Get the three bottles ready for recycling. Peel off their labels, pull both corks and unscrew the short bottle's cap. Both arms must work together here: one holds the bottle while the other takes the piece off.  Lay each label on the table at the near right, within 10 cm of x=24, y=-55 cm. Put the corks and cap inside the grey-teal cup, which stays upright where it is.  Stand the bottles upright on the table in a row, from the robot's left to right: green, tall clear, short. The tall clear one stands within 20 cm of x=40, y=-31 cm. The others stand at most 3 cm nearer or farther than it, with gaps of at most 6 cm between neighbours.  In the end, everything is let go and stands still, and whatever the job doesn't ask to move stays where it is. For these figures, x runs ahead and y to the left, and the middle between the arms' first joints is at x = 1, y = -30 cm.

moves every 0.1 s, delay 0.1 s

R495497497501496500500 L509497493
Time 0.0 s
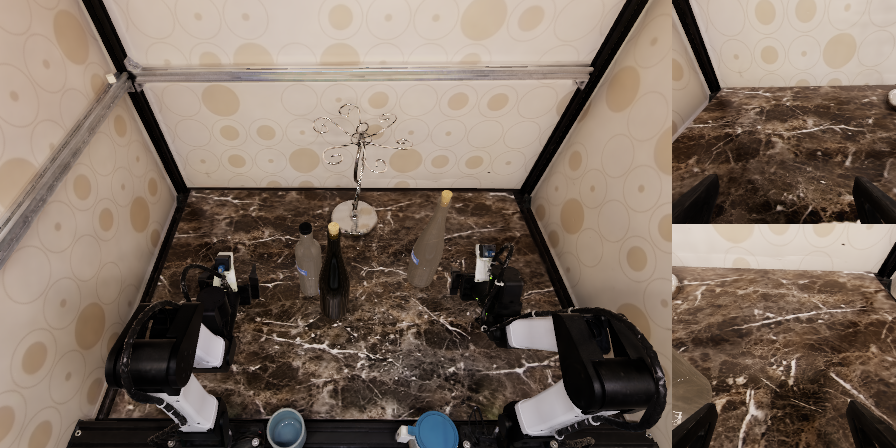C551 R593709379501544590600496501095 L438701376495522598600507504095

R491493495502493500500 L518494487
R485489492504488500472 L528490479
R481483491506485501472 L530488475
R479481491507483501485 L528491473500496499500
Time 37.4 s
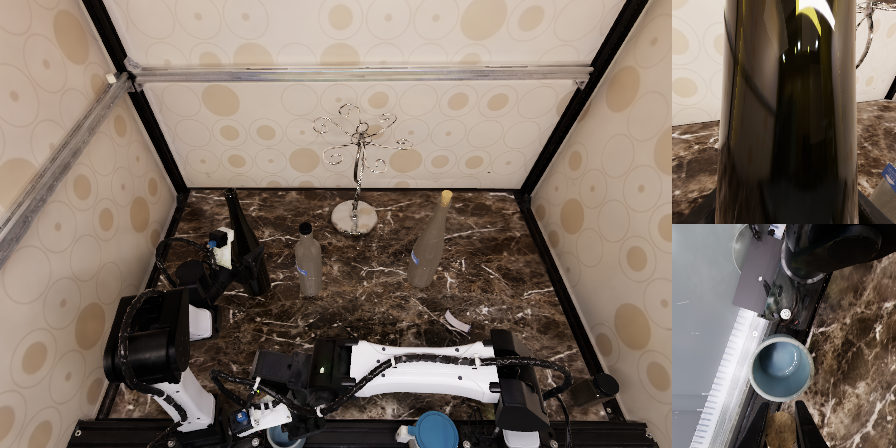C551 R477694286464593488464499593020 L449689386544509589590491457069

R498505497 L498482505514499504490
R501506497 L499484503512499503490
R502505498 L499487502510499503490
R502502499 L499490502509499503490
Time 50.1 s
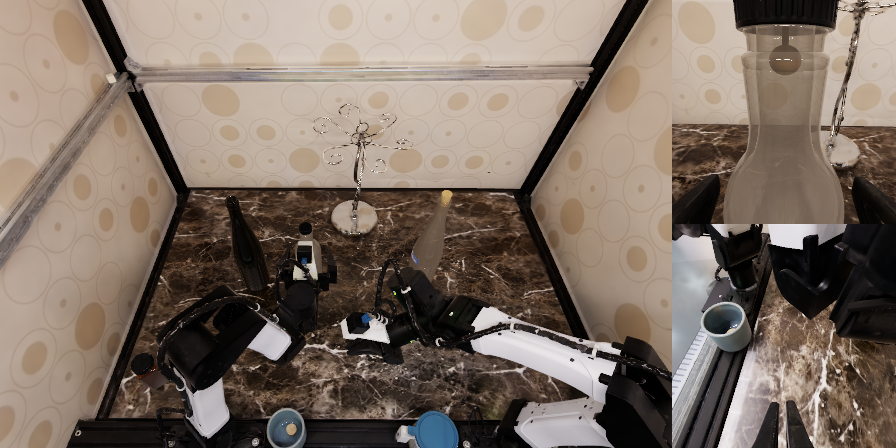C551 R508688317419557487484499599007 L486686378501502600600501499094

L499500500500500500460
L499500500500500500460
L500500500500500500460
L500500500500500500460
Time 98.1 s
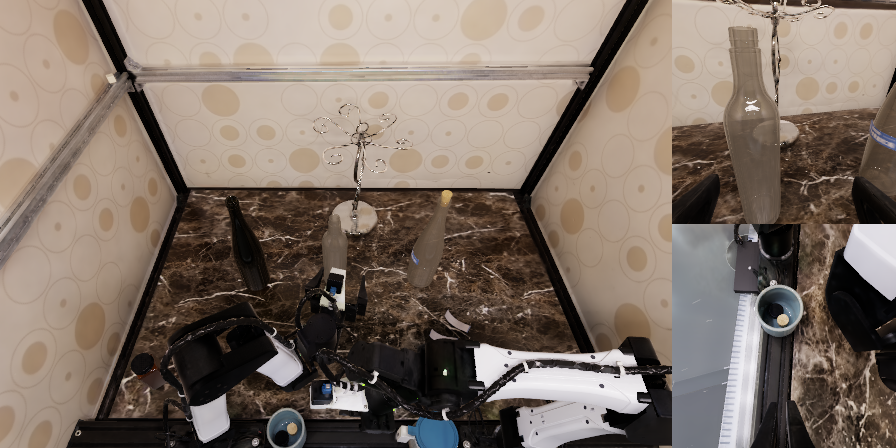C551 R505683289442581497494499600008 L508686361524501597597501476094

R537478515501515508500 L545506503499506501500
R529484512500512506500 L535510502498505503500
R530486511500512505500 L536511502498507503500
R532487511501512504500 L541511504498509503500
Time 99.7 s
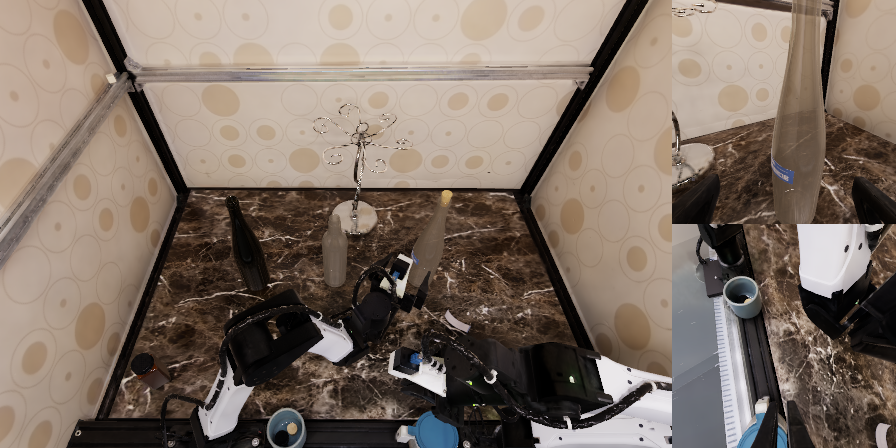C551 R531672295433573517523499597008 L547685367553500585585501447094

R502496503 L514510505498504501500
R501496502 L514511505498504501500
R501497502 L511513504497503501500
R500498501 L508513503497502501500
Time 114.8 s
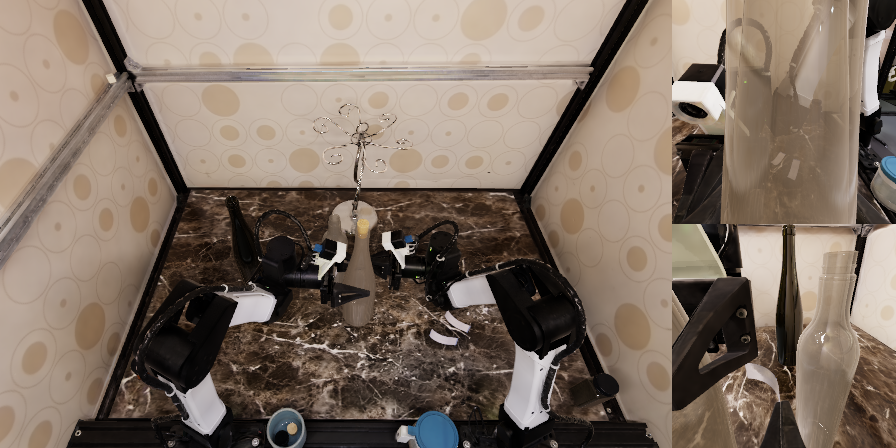C551 R517686370401501512512500599000 L521673349600501492492497400065

R506501505
R506501504
R506501505
R506501505
R505501504
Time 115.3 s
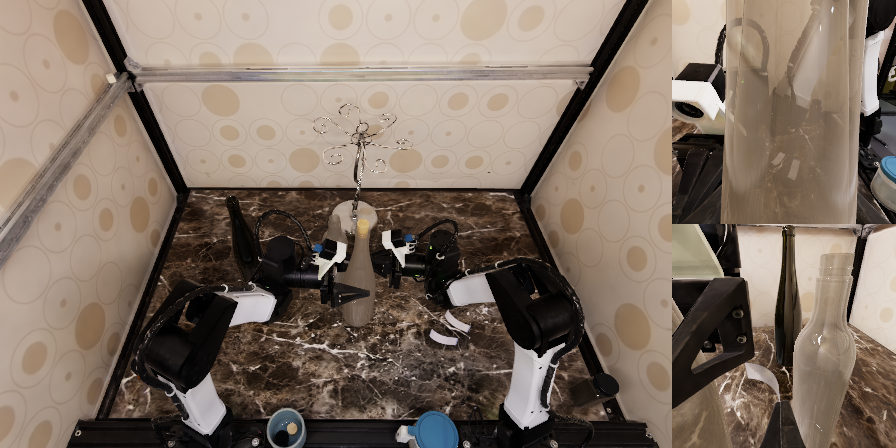C551 R517686371401501512512499599000 L521673349600501492492497400065

R503501502
hold
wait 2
R512500498
R524500496
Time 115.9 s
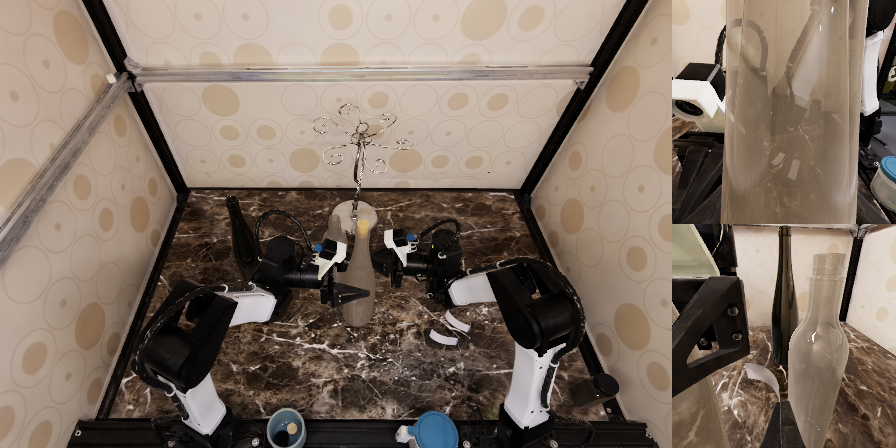C551 R518686372401501513513499599000 L521673349600501492492497400065

R537501491499501499500
R542498486
R541492482503499499500
R538494478503502494500
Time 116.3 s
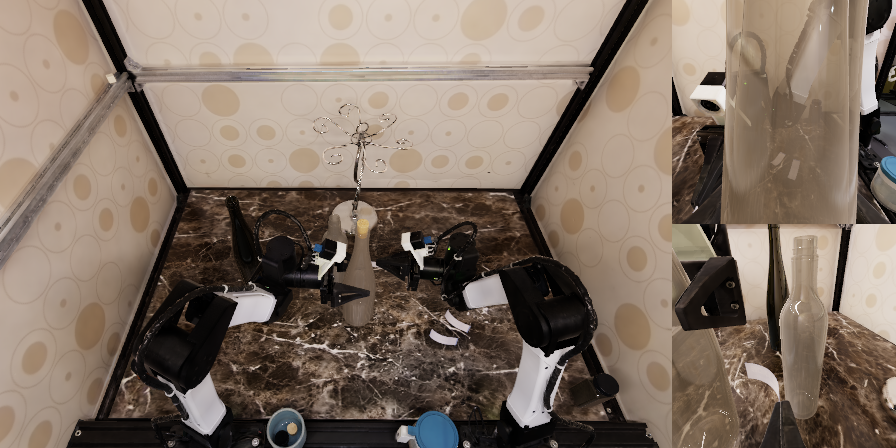C551 R530689371401503517517503599000 L521673349600501492492497400065

R536502474501505490500
R526506475500504490500
R524515474498506488500
R525524472495509486500
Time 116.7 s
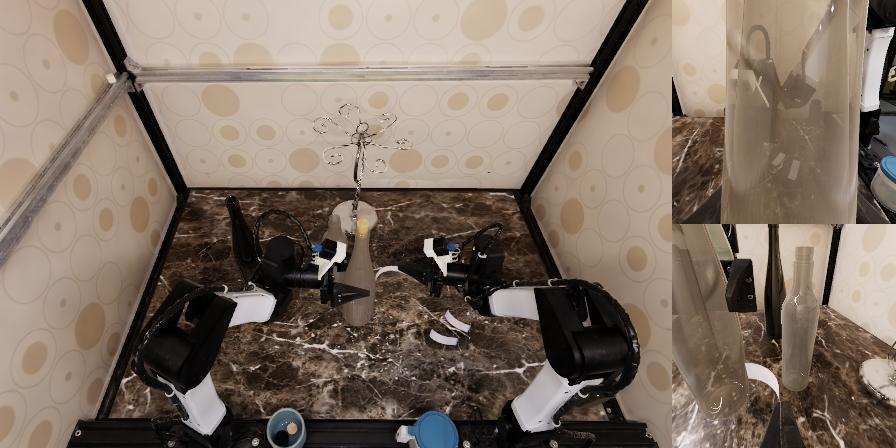C551 R541687366403510523523498597000 L521673349600501492492497400065

R524525472494510486500
R524523471494510485500
R524525470494510485500
R526528466493511485500
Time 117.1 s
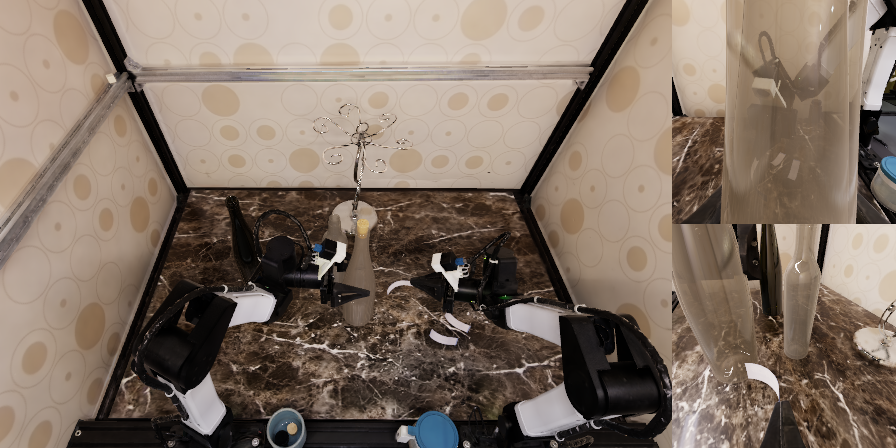C551 R549692358408523531532498595000 L521673349600501492492497400065

R526529464492511485500
R525529463492510486500
R525529462492510486500
R518524470493507489500
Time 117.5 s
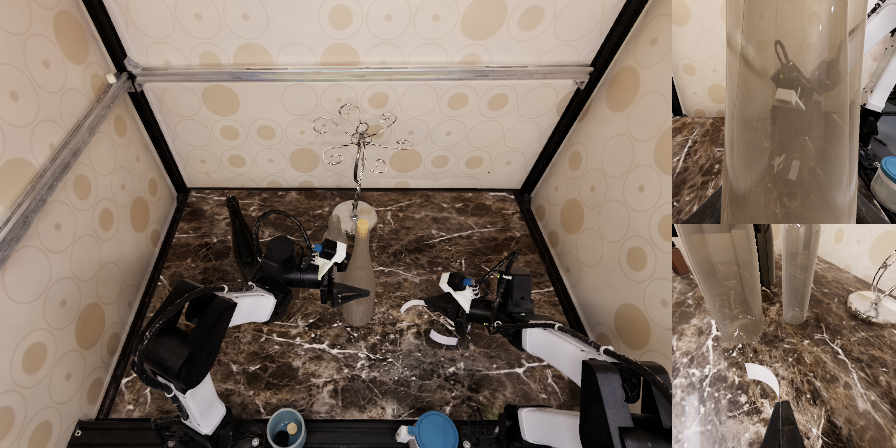C551 R557699349416537540542498591000 L521673349600501492492497400065

R517524468493507490500
R518525466492507490500
R521528459492509489500
R515523466493506491500
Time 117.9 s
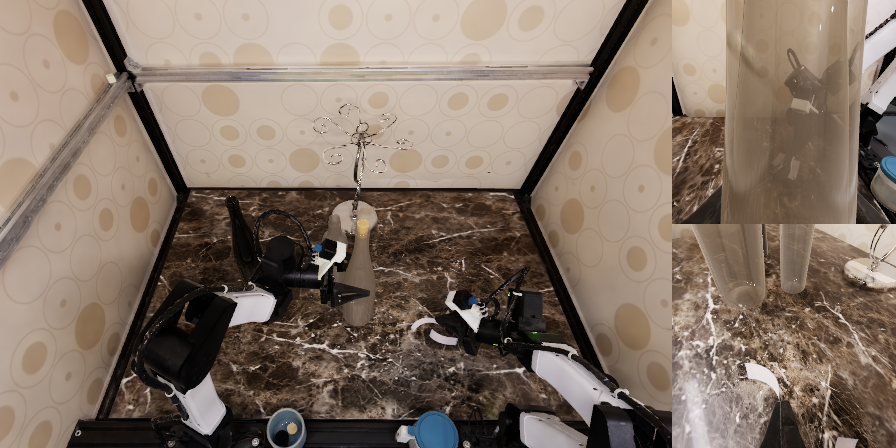C551 R563704340424547545550498587000 L521673349600501492492497400065

R514528466492506492500
R514532466491506493500
R511529470492505494500
R505523479494502496500
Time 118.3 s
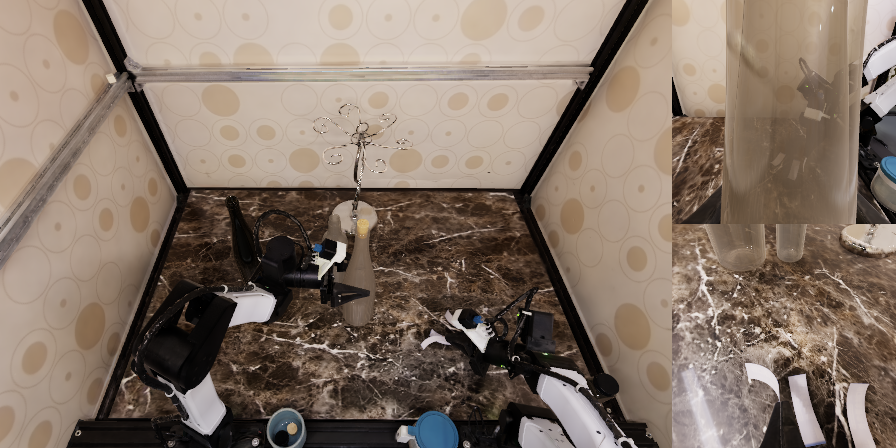C551 R568711332432555548557498582000 L521673349600501492492497400065

R501518488496500498500
R501516491496500499500
R500511494
R500504497500500500524
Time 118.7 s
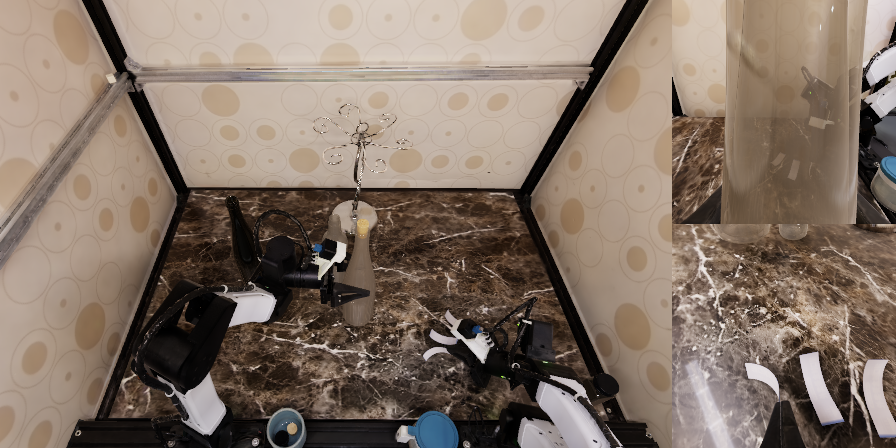C551 R569715328434558547557500582000 L521673349600501492492497400065

R499503498501500500524
R499503497501499500517
R499503497
R499502497
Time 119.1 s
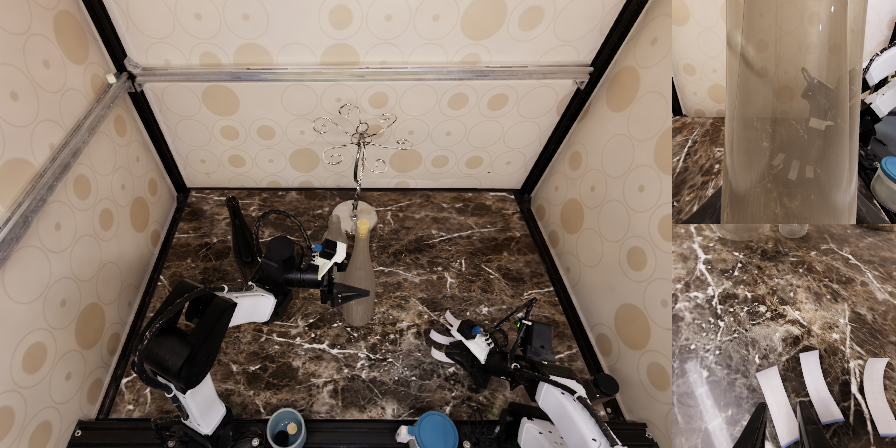C551 R569716328434559547557499582024 L521673349600501492492497400065

hold
R500491498 L500503501500496500490
R502482498 L500505502500492501490
R500469499 L500509502500487501490
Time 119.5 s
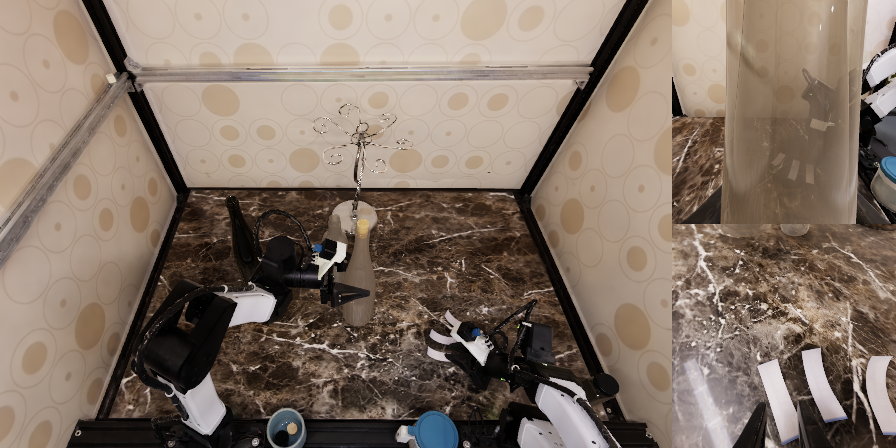C551 R569716327434559547557499582024 L521673349600501493493497400065

R498456501 L500514503500483501490
R495457500499500502500 L500516505500482501490
R491459498497500503507 L499515507501482501490
R486462497494501504507 L498511509503482500490
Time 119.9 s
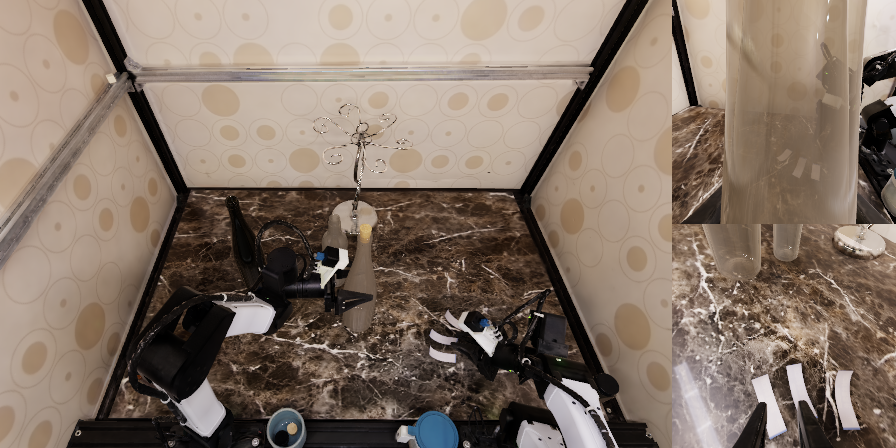C551 R569703329435557551557493582025 L521677348600504505505494400065

R485458501494502504500 L497508509505482499490
R490466503495503503500 L497504507506486499490
R490467505496505502521 L497505506506489499490
R488466505496505502521 L497506506506492498490
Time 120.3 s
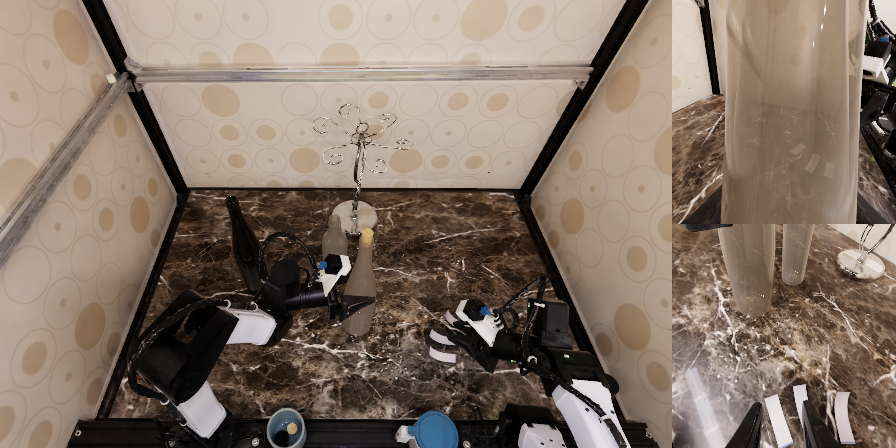C551 R565692330432555549556495583035 L521681350598506519519493402065

R485458507498505502512 L497508504506493498490
R490464509499506502500 L498509503505495498490
R489465510499507502505 L498514502504496499490
R487466510498507502505 L498515502503497500490
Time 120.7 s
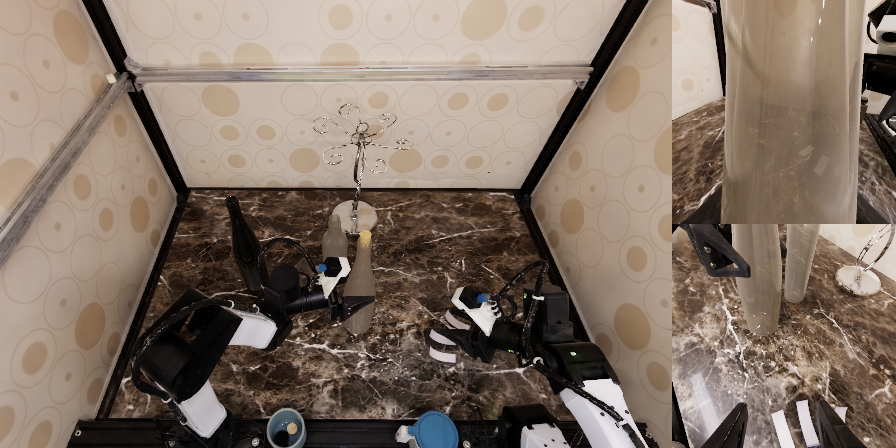C551 R560681331432554549556496583052 L521682351597505524524495403065

R482458512499506503500 L498516501503498500490
R487464513500507503500 L498513500503499499490
R486465514501508503500 L498512500504499499490
R483464515502508503500 L498511499503499499490
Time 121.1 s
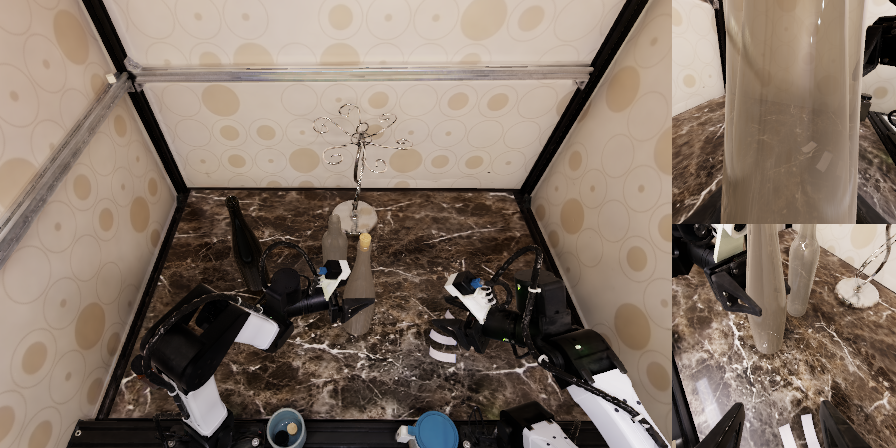C551 R554672332431554549557498582056 L521686351597505525525495403065

R477456516503507504500 L498511499503499499490
R483460517504507504500 L498510499503499499490
R482461517504508504500 L498510499503499500490
R479461516504508504500 L498509498
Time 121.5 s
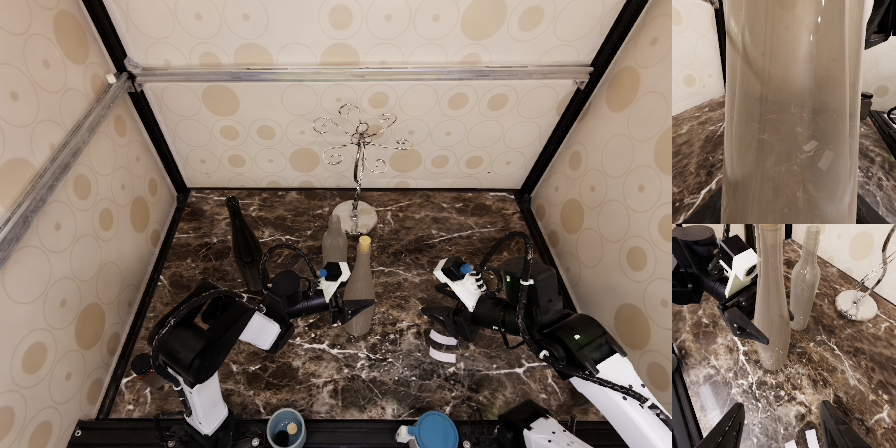C551 R548663334431553550558499581056 L521687351597504525525495403065

R472456516505508505500 L497509498
R479461516505508505500 L497509498
R479462517505509506500 L498510498
R476462517505509506500 L498509499
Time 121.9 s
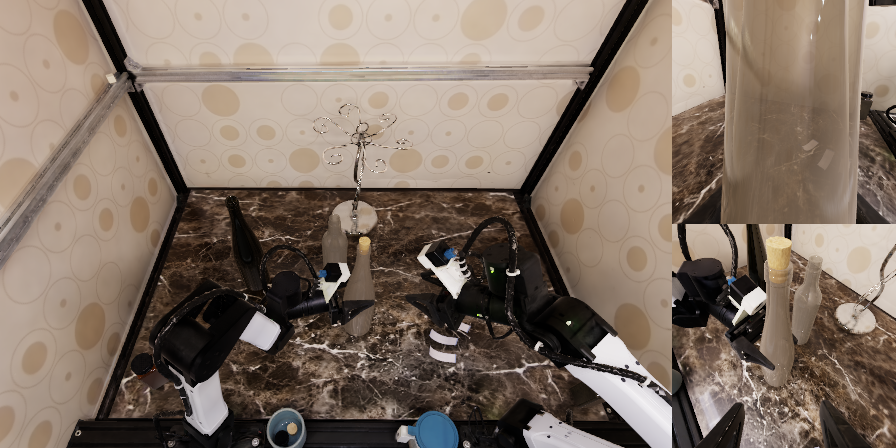C551 R540656337432552551560498580056 L521688351597504525525496403065

R469455516506508507500 L498509499
R476459515506508507500 L498509498
R476466519506508507500 L498509498
R477475520505508507500 L498508499
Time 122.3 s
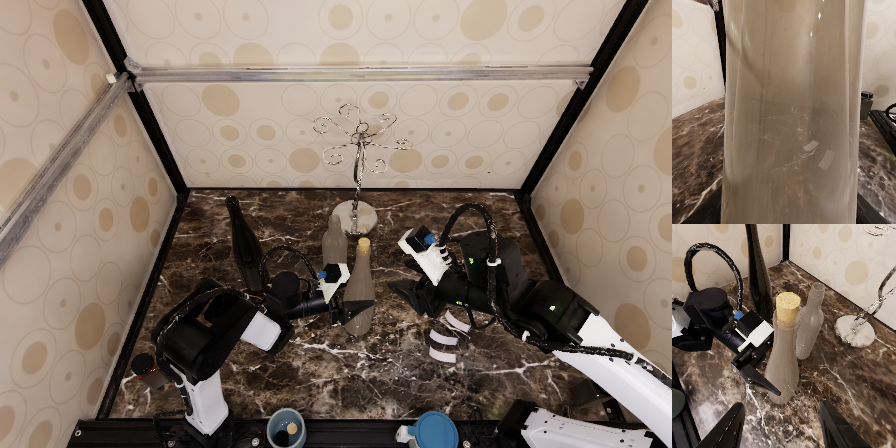C551 R531648340433550554562498579056 L521688351597503525525497403065

R473477520505506506500 L498508499
R475477519505505507500 L499508500
R482475515505505507500 L499508500
R486477514505504507500 L499508500497500501490
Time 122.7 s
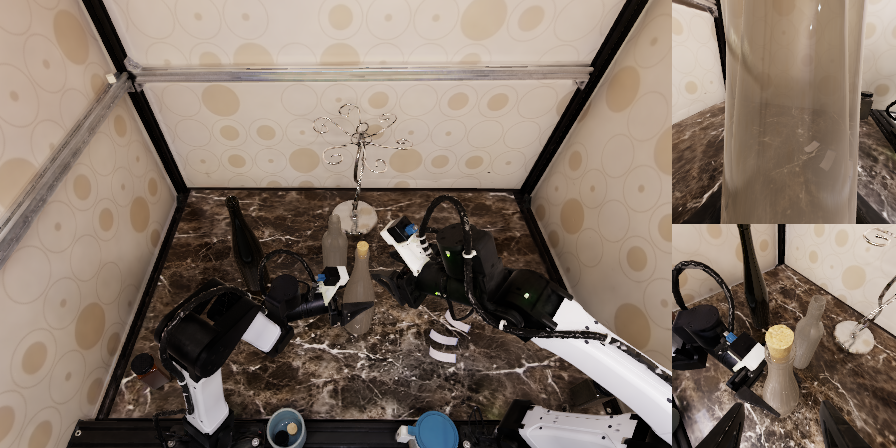C551 R524648344434550556564497577056 L521688351597501525525500403065

R487480512505504507500 L499508500497500502490
R487484512504503506500 L499508500497500502490
R488485511504503506500 L499508500496500502490
R488486511504503505500 L499508500497500502490
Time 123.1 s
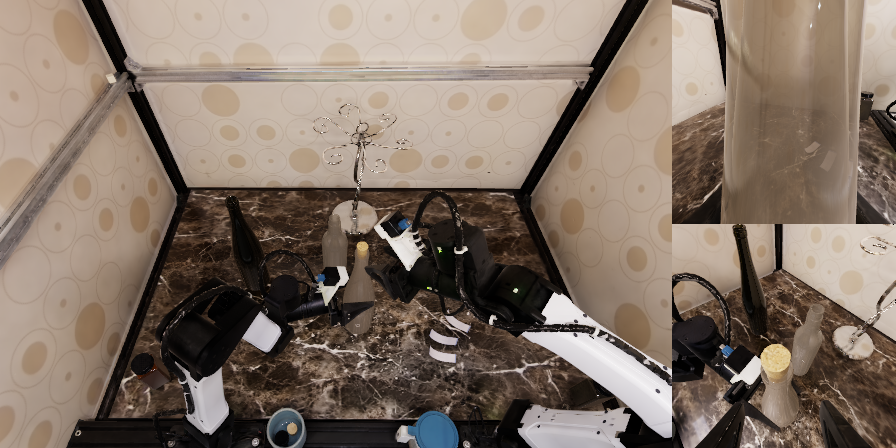C551 R521648346434549558565497576056 L521687351597501525525500403065

R488485511504503506500 L499508500497500502490
R488485511504502506500 L500508499497500502490
R490484508504502506500 L500508499497500502490
R492483506504502505500 L500508500497500502490
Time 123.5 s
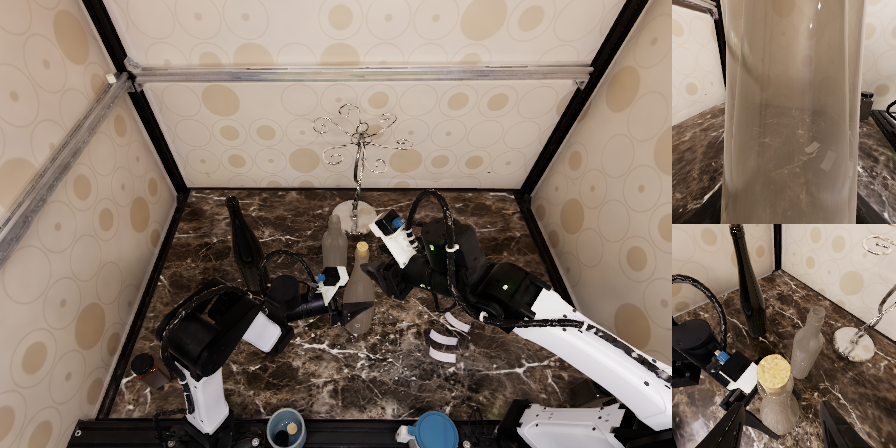C551 R520649348435548558565497576056 L521687351597501525525500403065

R493483505503502505500 L499508500497500502490
R494484505503502505500 L499507500497500502490
R494484505503502505500 L500507499497500502490
R494483504503502505500 L500507499497500502490
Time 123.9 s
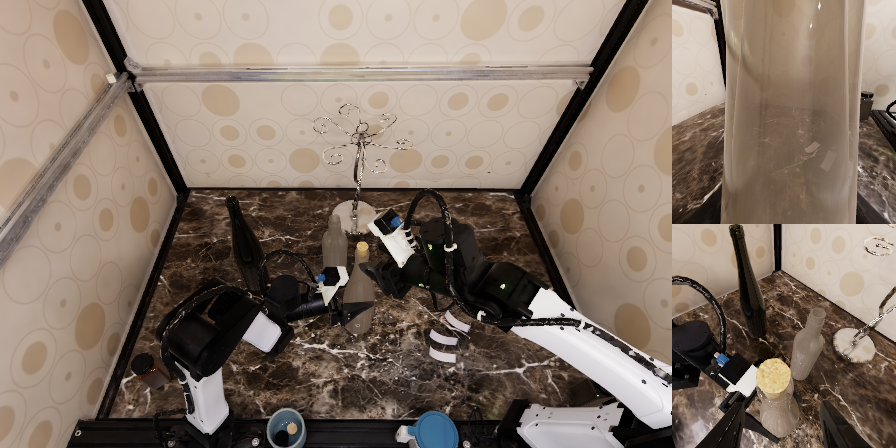C551 R519649349435548558565497576056 L521687351597501525525500403065

R495484504503502504500 L500507500497500502490
R497489503502501503500 L499507500497500502490
R499495502 L500507499497500502490
L500506499497500501490
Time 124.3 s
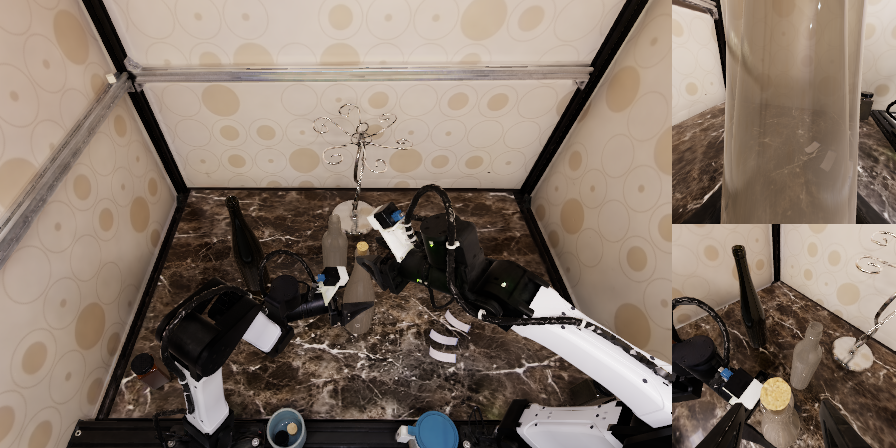C551 R518644350433544560566498575056 L521687351597501525525500403065

L500506499
L499506500
L500507500497500502490
L500507499497500502490
R497500501500500500493 L500506499497500501490
R494500503500500500493 L500505500
R491499505500500500487 L500506500
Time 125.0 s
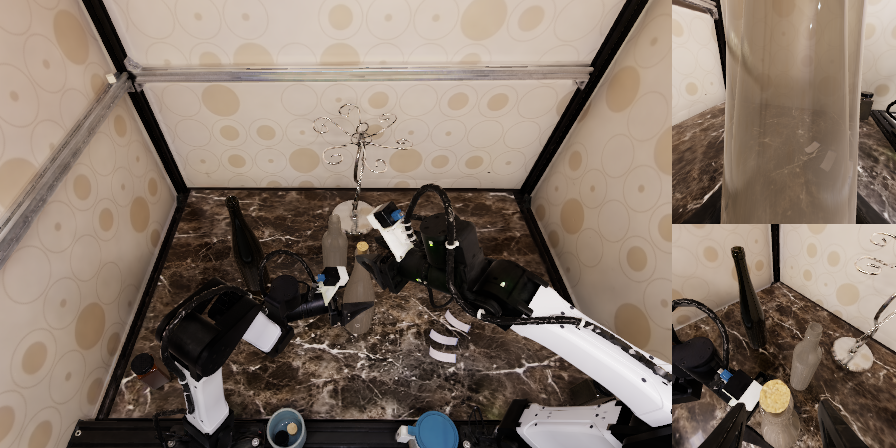C551 R517644350434544561567498575052 L521687351597501525525500403065

R489497505500500500491 L500506499
R489496505501500501488 L500506499
R490496504501500501492 L500506500497500502490
R494497502 L499507500497500502490
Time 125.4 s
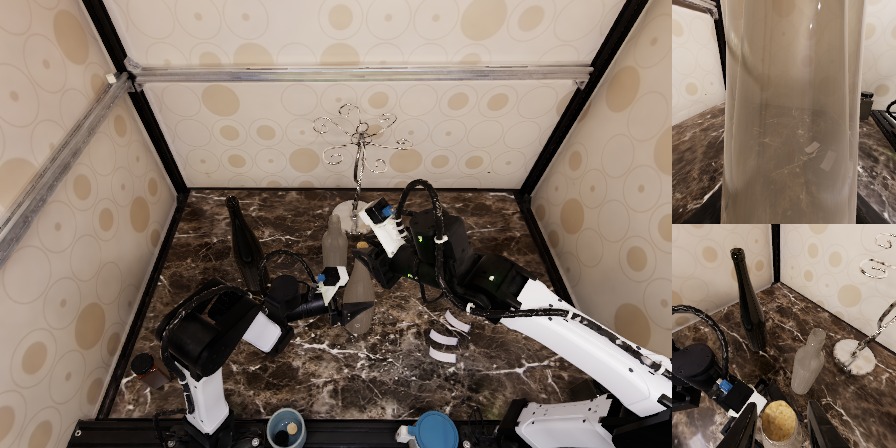C551 R514644352434544561567498575036 L521687351597501525525500403065

R497497501 L499506500
R499497500 L500506499
R499497500 L500506499
R499497500500500500467 L500505499
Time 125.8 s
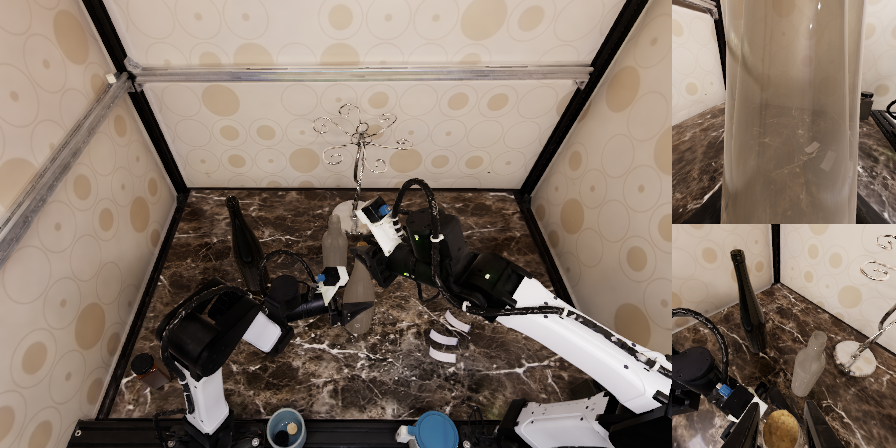C551 R513644353434544561567498575034 L521687351597501525525500403065

R499497500500500500467 L500505499
R499499499500500500481 L500506499
R499499499500500501481 L500505500
R499499499500500501481 L499505500
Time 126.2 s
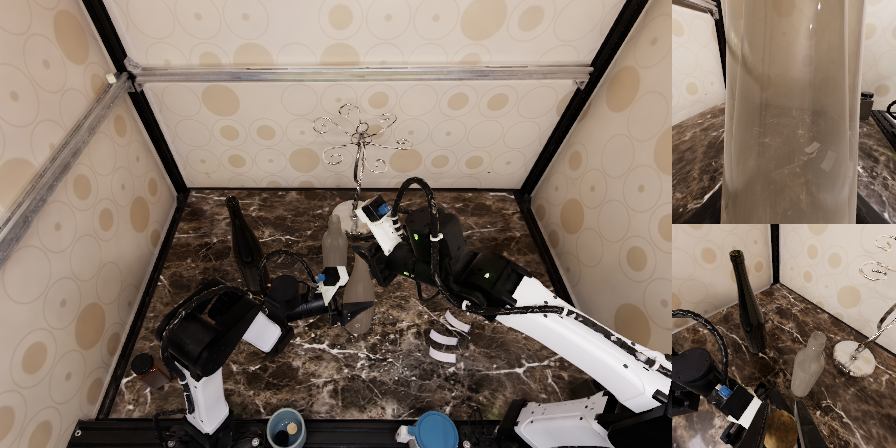C551 R513644353434544561567497574020 L521687351597501525525500403065

R499496499501499501490 L498513498494500503490
R499493499502499502490 L497521496491500506490
R500487498503499503490 L496531493487500508490
R500481498504499505490 L495542491484500510490
R500475498505499506490 L493552488481499512490
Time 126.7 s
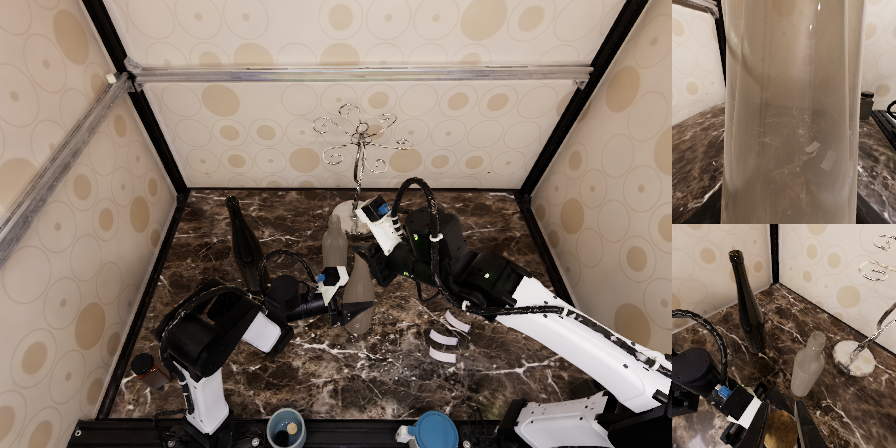C551 R513644353434544561567497574020 L521688351597501526526500403065

R501470498506499507490 L492560486478499513490
R501469498506499507490 L492559487478500513490
R502464499508500509490 L492559488478500514490
R503457500509500510490 L492559488477500514490
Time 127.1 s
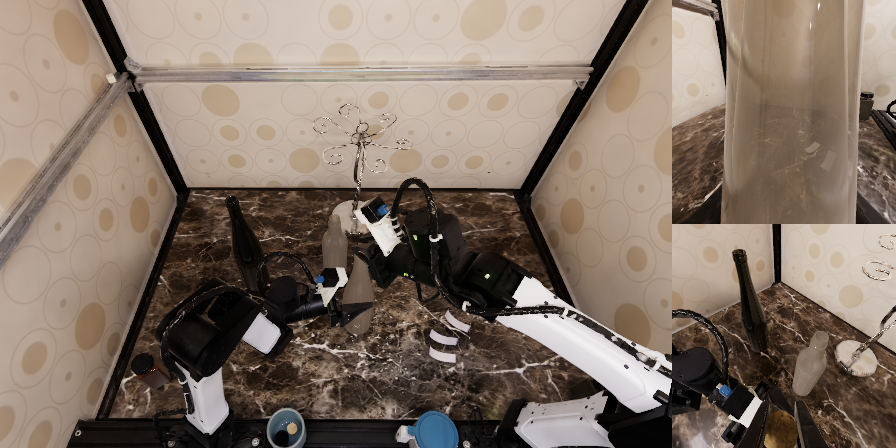C551 R513644352434545560566498575020 L520687350597500526526501403065

R504453499510500511490 L493559488477500514490
R504449499511500512490 L493559488477500514490
R504446499512501513490 L493559488477500514490
R504446500512501514490 L493559488477500514490
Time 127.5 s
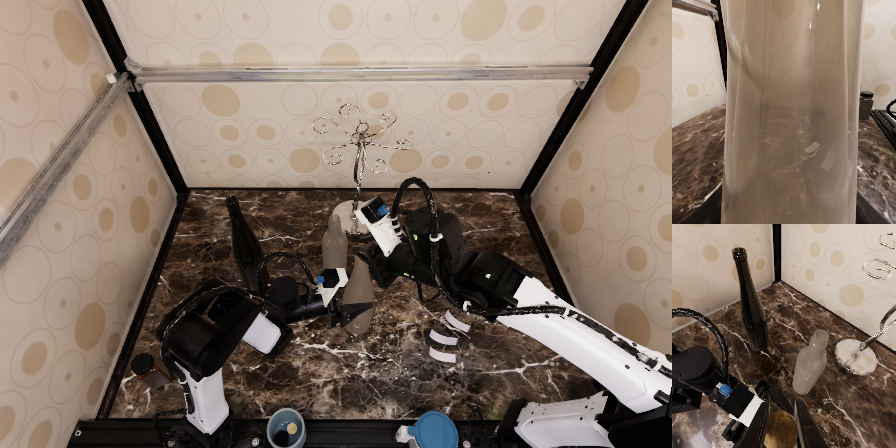C551 R513644352434545560566498575020 L521687350597500525525501403065

R504443499513500514490 L493559488477500514490
R504440499513500515490 L493559488477500514490
R505437499514500516490 L493559488477500514490
R505434499514500516490 L493559488477500514490
R505434499515500517490 L493559488477500514490
